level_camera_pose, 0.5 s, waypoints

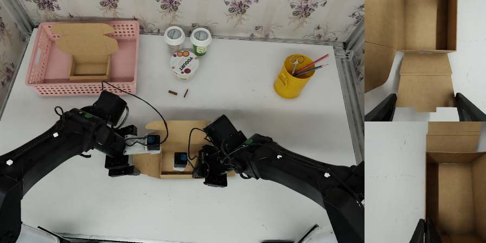R 41 798 232, -52 85 -2, -1 1 100, 1. L -125 782 272, 41 91 -1, 1 -1 -100, 76. Camera 842, 0 90 44, 100 0 0
R510700308448585498499501600001 L469696318541591499501499400076

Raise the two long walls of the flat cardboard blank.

R510700308448585498499501600000 L469696318541591499501498400087
